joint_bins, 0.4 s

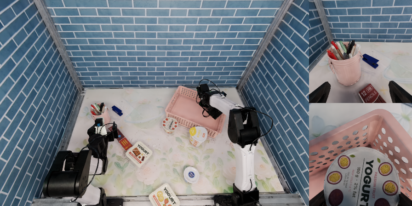R joints 11 130 102 -45 33 62, 503 -309 55, 32 -50 -81, -84 -54 0, 92. L joints 1 88 12 66 -5 1, 364 321 122, 98 9 -18, 9 -100 -3, 92. Camera -115 77 874, 64 -2 -77, -2 -100 1

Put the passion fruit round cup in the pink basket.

133 119 134 111 130 134 255 128 128 128 128 128 128 255
